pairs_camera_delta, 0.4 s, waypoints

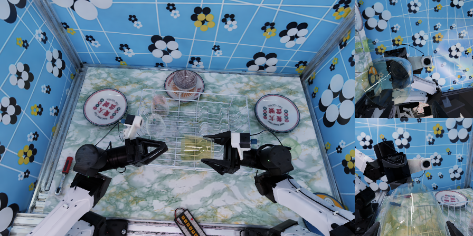R 87 91 624, -98 -20 -4, 15 -85 51, 68. L -44 82 601, 97 -22 2, -6 -33 -94, 42. Camera 865, 1 -47 -88

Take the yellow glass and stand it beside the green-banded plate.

R: position x=+2 y=-3 z=-7 rotation rx=+2.3 ry=-1.4 rz=+0.8 grip=-40 | L: position x=+0 y=-2 z=+0 rotation rx=-0.1 ry=+0.2 rz=-0.3 grip=+1
